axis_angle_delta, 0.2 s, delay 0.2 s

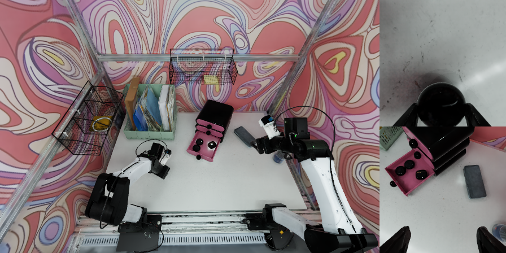R 276 -259 291, 63 26 -73, 38 -93 0, 73. L 253 222 31, 22 -13 -97, -49 -87 0, 50. Camera -127 67 881, 64 -1 -77, -1 -100 0

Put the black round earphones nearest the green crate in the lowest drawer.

right position: 0.0 0.0 0.0; rotation: 0.08 -0.92 0.38 0.1; gripper: 7.3
left position: 1.4 -2.9 6.6; rotation: -0.48 -0.72 0.50 2.3; gripper: 3.4
